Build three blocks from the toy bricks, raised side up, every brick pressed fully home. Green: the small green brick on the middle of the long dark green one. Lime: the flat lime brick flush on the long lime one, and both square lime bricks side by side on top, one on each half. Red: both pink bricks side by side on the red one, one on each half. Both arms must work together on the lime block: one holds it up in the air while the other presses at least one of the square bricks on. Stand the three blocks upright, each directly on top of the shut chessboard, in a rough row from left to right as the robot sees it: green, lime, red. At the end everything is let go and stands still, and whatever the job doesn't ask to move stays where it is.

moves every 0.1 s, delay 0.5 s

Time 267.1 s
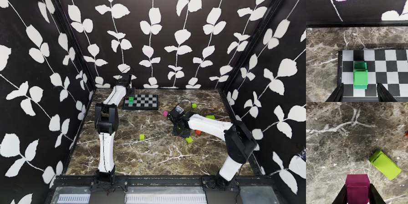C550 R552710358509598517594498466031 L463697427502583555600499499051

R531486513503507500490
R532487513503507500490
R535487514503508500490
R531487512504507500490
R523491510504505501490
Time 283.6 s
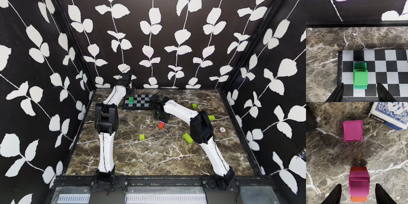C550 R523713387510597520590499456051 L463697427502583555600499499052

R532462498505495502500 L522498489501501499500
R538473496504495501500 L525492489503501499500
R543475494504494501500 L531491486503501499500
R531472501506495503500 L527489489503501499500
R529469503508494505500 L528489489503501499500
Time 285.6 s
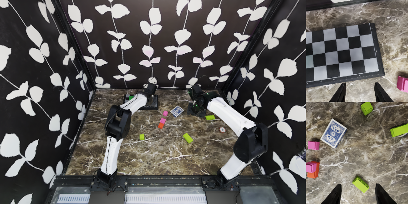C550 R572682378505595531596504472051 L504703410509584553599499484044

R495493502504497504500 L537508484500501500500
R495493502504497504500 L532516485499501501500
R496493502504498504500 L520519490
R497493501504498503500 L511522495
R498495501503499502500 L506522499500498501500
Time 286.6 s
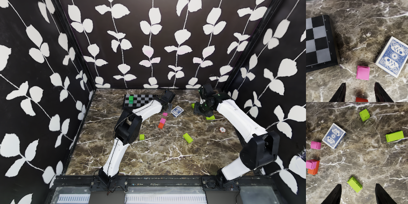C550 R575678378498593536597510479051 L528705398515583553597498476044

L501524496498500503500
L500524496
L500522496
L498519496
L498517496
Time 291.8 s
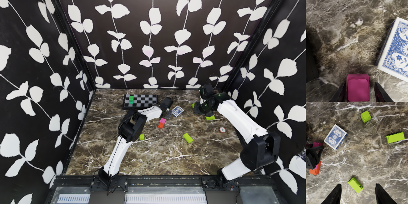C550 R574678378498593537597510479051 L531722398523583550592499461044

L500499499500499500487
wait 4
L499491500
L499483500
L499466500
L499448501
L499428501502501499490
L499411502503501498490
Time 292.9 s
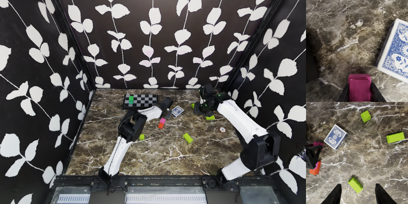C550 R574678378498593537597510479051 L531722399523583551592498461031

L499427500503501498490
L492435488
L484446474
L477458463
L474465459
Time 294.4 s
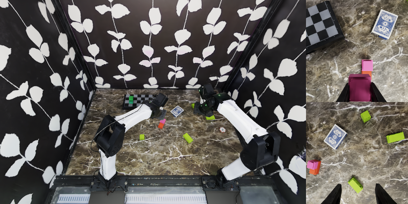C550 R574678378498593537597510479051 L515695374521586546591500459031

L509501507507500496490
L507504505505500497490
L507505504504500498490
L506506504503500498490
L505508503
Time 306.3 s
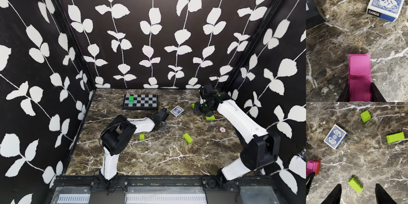C550 R574678378498593537597510479051 L519717371521585548590501457031

L504469542508500492490
L504467547509499492490
L503463558511498491490
L502464550512499491490
L501464549511499491490
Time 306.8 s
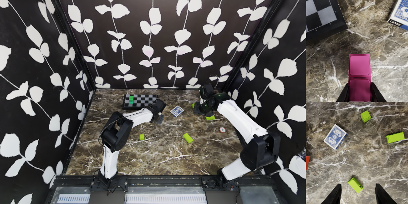C550 R574678378498593537597510479051 L511712382513589544593504464031

L502464550511499492490
L502463559511499491490
L502464550512499492490
L497465552513498492490
L496466554513498493490
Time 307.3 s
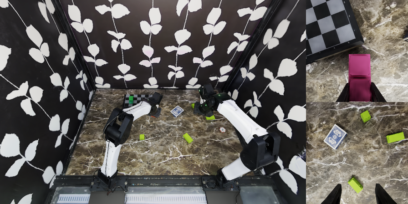C550 R574678378498593537597510479051 L507710393511589543594504467031

L496466559514497493490
L496466554514497493490
L497474543514498493490
L500479535513499494490
L502482533514499494490
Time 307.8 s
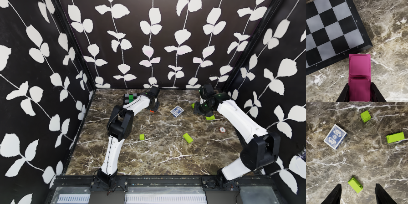C550 R574678378498593537597510479051 L506709405512590542595501469031

L504478533514499494490
L505475533516499493490
L506472533517499493490
L506472533517499493490
L506475533517499493490
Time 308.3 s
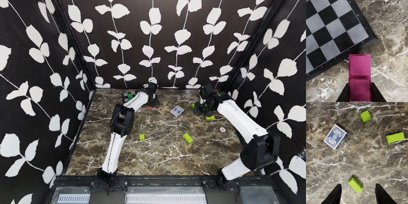C550 R574678378498593537597510479051 L503712412511591541596501471031

L505477532516499493490
L505478531516499493490
L505478530515499493490
L504476530515499493490
L504477529514499494490
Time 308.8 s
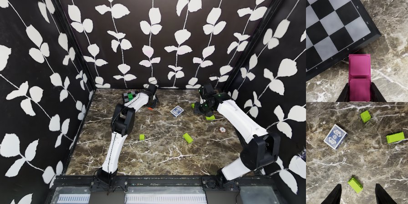C550 R574678378498593537597510479051 L503715413511591541596501471031

L504477528514499494490
L504476528514499494490
L503476528514499494490
L503476527514499494490
L504476527514499494490
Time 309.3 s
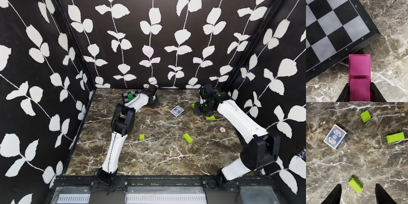C550 R574678378498593537597510479051 L503716413512590542596501472031

L504477526513499494490
L504477524512500495490
L505478520511500495490
L506481516509500496490
L507483512507500497490
L506486508505500498490
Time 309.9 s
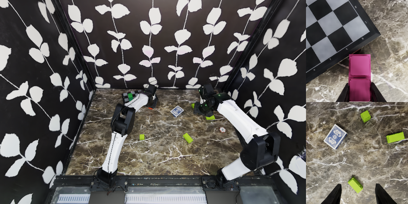C550 R574678378498593537597510479051 L503716415513589545596500472031

L504488505504500498490
L503489503503500499490
L503491502
L502492500
L502492500
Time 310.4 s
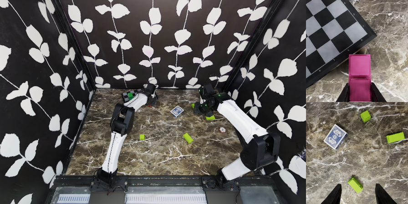C550 R574678378498593537597510479051 L503713420515585550596499472031

L501494499
L501495499
L500495499
L500496499
L499497499
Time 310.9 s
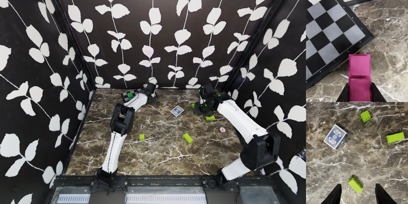C550 R574678378498593537597510479051 L504712421516584552596499472031

hold
hold
L499502499
L499502499
L499502499
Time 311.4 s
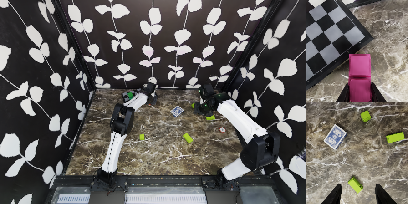C550 R574678378498593537597510479051 L504711421516583553596499472031

R508506504499507500508 L499502499499500500522
R516512508498515500508 L499503499499500500522
R524518513497522499505 L500503499499500500517
R527520515498525499500 L501503498
R527519517499527499500 L501499498
R527515518501527499500 L500494498
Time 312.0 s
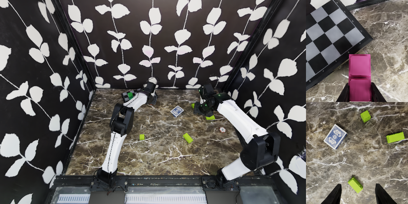C550 R575678378498593537597510478055 L504710421516583553596499473035

R528515519501528499500 L500486498
R528513521502528499500 L500480497
R528511522502528499500 L500470496
R527511521502528499500 L500463495
R519506516502521499500 L499473494
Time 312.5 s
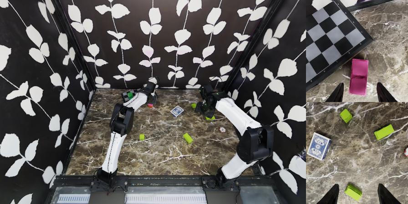C550 R585687381509595529587506451059 L504709422516583554596499473051

R520508513501521498500 L498488492496501501500
R522509513501522498500 L497507489494501502500
R527513514500526498500 L497516490494501502500
R529517513498527498500 L498514493495501501500
R528519512498528497500 L499513494496500501500
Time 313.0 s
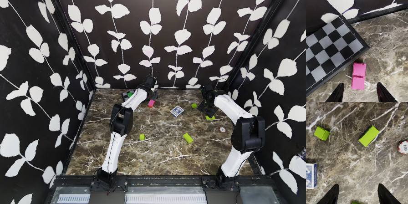C550 R596695387519596522567504426059 L505695424517580557596499473051

R527519510497528497500 L500512494496501501500
R525520508497527497500 L501511495497501501500
R522519505497525497500 L500508497
R517515501497521497500 L501506499
R512514498497516498500 L501503500
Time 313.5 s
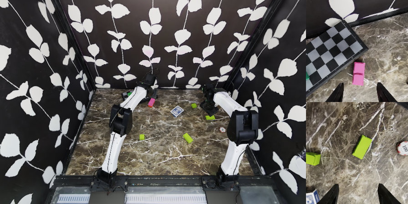C550 R605701393525596515543503410059 L504694422516582555596499473051

R508512497498512498500 L501502500
R506511497498509498500 L501502500
R506510497498508497500 L501502501
R505510498498507497500
R506510499498506497500
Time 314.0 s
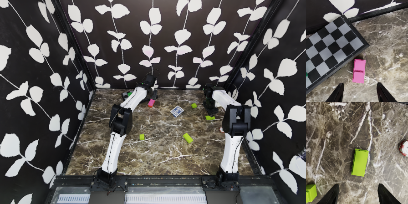C550 R612710396528596505516501401059 L503696421515583553596500473051

R506509500498506497500
R506508500499505497500
R506505500499504497500
R505502499499503497500
R505502499499502497500
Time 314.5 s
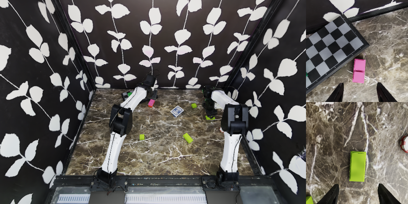C550 R613714395529596502507500400059 L503696421515583553596500473051

R505502499499501498500
R505502499
R504502498498501498500
R504502498498501498500
R502501499
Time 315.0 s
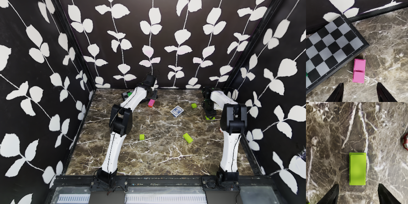C550 R614716395529596501504500400059 L503696421515583553596500473051

R501499498
R501497498
R500498498
R500498499
hold
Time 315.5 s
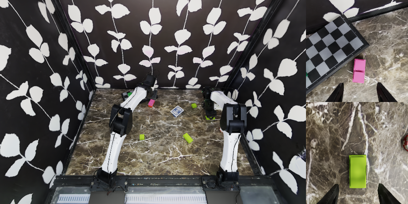C550 R615717395530595500503499400059 L503696421515583553596500473051

hold
hold
hold
R502506500
R504511501501499500500
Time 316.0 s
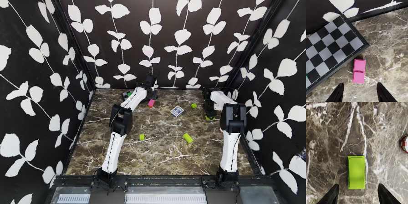C550 R615716395531595499502498400059 L503696421515583553596500473051

R505515501
R504515500
R503515501
R502515501
R502517500
R502518499
R502517499
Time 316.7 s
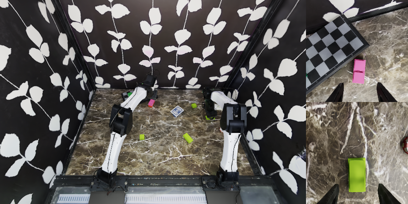C550 R616718395531595499501499400059 L503696421515583553596500473051

R501516499
R500513498
R500511498
R500510498
R500509498
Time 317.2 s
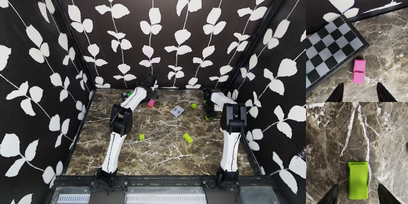C550 R617720395531595500501500400059 L503696421515583553596500473051

R500509498
R500509497
R500508498
R500505499
hold
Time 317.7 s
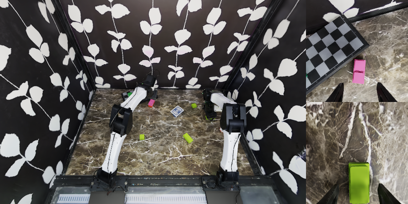C550 R617721396531595501502500400059 L503696421515583553596500473051

hold
hold
hold
hold
R500500499500499500460
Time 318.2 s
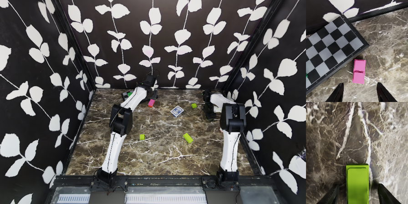C550 R617724395531595500503499400059 L503696421515583553596500473051

R500500499500499500460
R499500498499499500476
R499500497499500501487
R499500497499500501487
R499500497499500501487
R499500497
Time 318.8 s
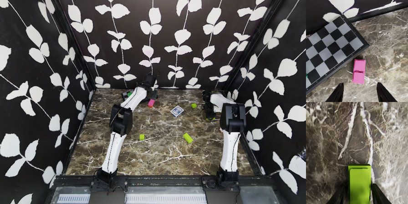C550 R617724396532595501504500400030 L503696421515583553596500473051

R499500497
R499500497
R499500497
R499500497
R499500497
R499500497
R499500497
R499491497
R499482497
R496474495499492501490
R493466493499484501490
R488463493502478501490
R484459494505474501490
R480463496507472501490
R476469500508471501490
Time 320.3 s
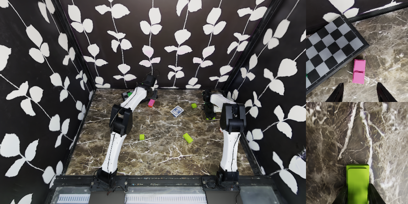C550 R617723394531595499505497400030 L503696421515583553596500473051

R474474501508470501490
R474477501509470502490
R474478501509470502490
R474477502510470503490
R473477504510470503490
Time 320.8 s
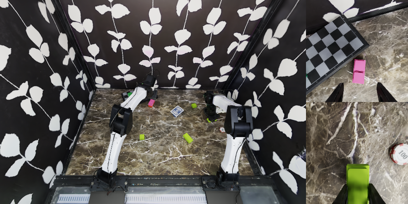C550 R614716386530595502533492406030 L503696421515583553596500473051

R472479503510470503490
R472479502510470503490
R472480501510470503490
R472479502510470503490
R471479502510470503490
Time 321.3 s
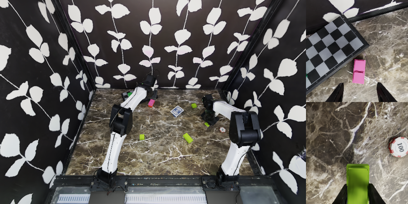C550 R605715378525596510563491423030 L503696421515583553596500473051

R470480501510470503490
R470480500510470504490
R470480499509470504490
R470480499509471504490
R469481499509470504490
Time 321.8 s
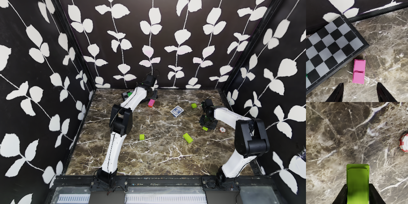C550 R597713372517597517586494450030 L503696421515583553596500473051

R469482497509470504490
R469482497508470505490
R469482497508470505490
R468482496508470505490
R468484494508470505490
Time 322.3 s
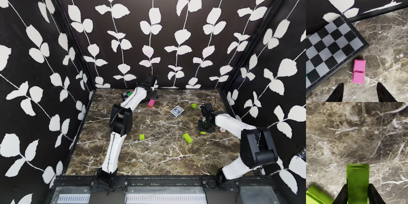C550 R587712365508597521598496482030 L503696421515583553596500473051

R468485493507470505490
R469486494507472505490
R474487498507478505490
R477490501507483505490
R479492504507487505490
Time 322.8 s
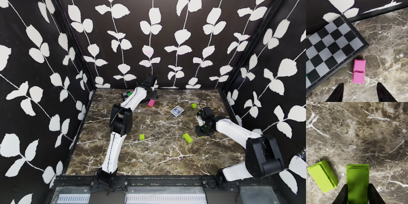C550 R578711358498597522599498517030 L503696421515583553596500473051

R479492506507489505490
R479491508507491506490
R480491510508492506490
R480492510508493506490
R480493509507493506490
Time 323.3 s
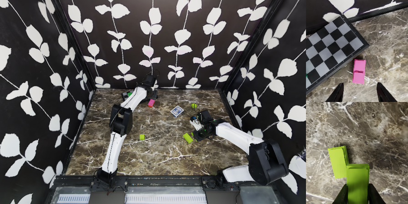C550 R572712352492598520591500541030 L503696421515583553596500473051

R481491511507494506490
R484490512507496506490
R486489512507497506490
R487490511506497505490
R487489512506497505490
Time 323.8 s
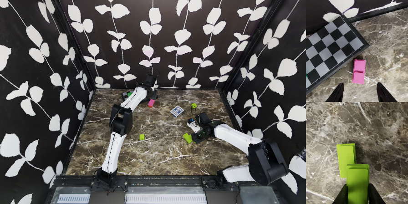C550 R569714350489598519588500548030 L503696421515583553596500473051

R487488512506498505490
R488489511506498505490
R491490510505499504490
R494490509504500503490
R496492507503500502490
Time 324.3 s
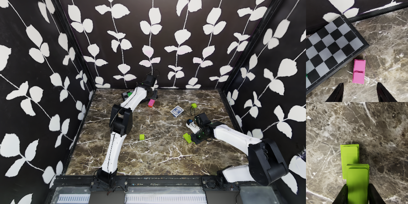C550 R568714350488597520586500550030 L504696421515583553596500473051

R498493505
R500497502
hold
hold
hold
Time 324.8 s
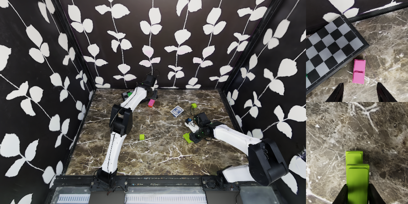C550 R565712352484596523586502552030 L504696421515583553596500473051

R500504497498499499490
R499508495497497498490
R499512493496497498490
R499516492495498498490
R500518492495499498490
R499519494496499498490
R499519496497499499490
R500518495497500499490
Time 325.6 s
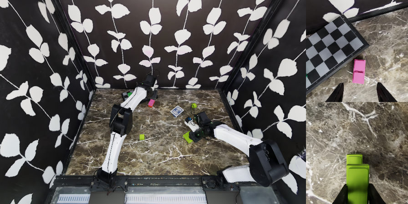C550 R564712353483595525585501553030 L504696421515583553596500473051

R500515496498500499490
R500512498499500499490
R500511497
R502512495
R503513494497500498490
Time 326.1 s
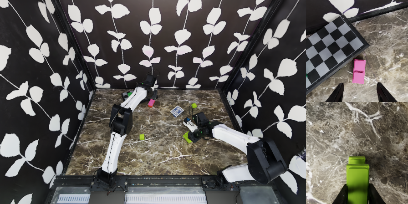C550 R563714354483595524584502554030 L504696421515583553596500473051

R504513493496501498490
R504513493496501498490
R504514492496501498490
R504512493496500498490
R503508495
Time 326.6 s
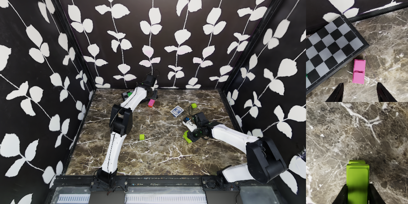C550 R562713355482595527584501554030 L504696421515583553596500473051

R501503499
hold
hold
R501503498
R502505496498500499490
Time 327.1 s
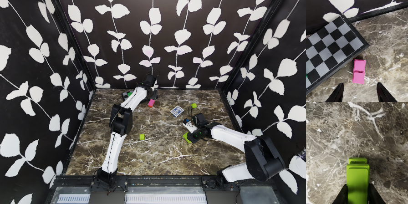C550 R563717353483596523584502554031 L504696421515583553596500473051

R503506495
R501504499
R500505500500500500490
R501505500
R501505498
R502504497
R502504496
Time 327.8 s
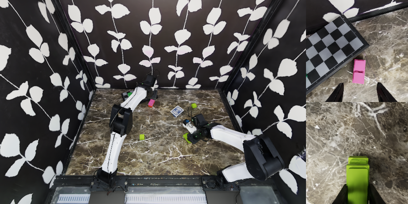C550 R563717353483596523584502554031 L504696421515583553596500473051

R502504496
R502504496
R502504496
R502504496
R502504496
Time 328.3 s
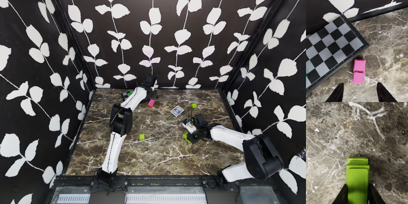C550 R562718354482595525584501554031 L504696421515583553596500473051

R502504496
R502504497
R501504498
R500503499
R500503500498500499490
R500503501
R500503501
R500502501498500499490
R500502500
R505509490494500497490
R508515482491501496490
R510518478490501495490
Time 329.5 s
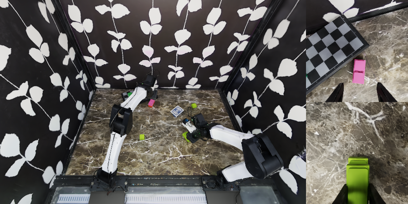C550 R562718355482595526584501554031 L504696421515583553596500473051

R512520474488501494490
R514523470486501493490
R515525467485501493490
R515526466484501492490
R516527464483501492490
R517529461482501492490
R518529459481501491490
R519530457480501491490
R520531456480501491490
R520530456480501491490
R519529457481500491490
R519528458481500491490
R519528458481501491490
R519528458481501491490
R519528458481500491490
R519528458481501491490
R519528458481501491490
R514519468486500493490
R510511479490500495490
R506504488494500497490
R502499496498500499490
R502496496
R502493495
R502494496499501498490
R501495498500501498490
R501495498
R501494498
R501494498
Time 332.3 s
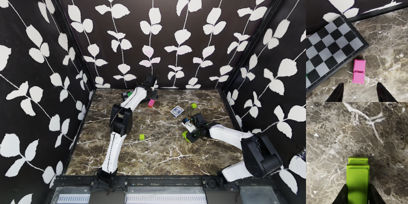C550 R562718356482595526584501554031 L504696421515583553596500473051

R501495498
R501494498
R501495498
R500495499
R499495501
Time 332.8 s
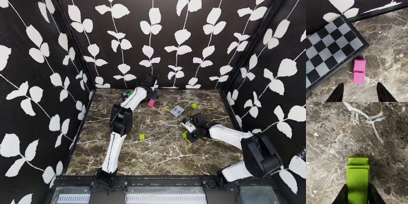C550 R562718355483595526584501554031 L504696421515583553596500473051

R499495503
R498496505
R498496506503500502490
R497496506503500502490
R498496506503500502490
R498496506503500502490
